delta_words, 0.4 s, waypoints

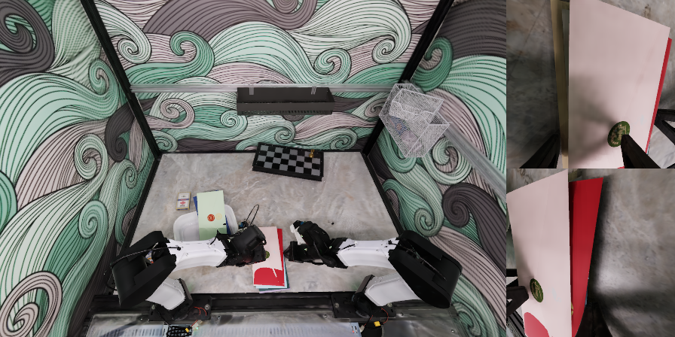R 127 877 330, -59 78 22, 80 59 10, 0. L 14 864 319, 38 88 27, 90 -42 8, 59. Camera 890, 0 75 66, 100 0 0

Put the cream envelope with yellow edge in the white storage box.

R right 9 down 10 near 5 tipnear 2 cw 1 tipright 3 L right 18 down 3 near 1 tipaway 0 open 1
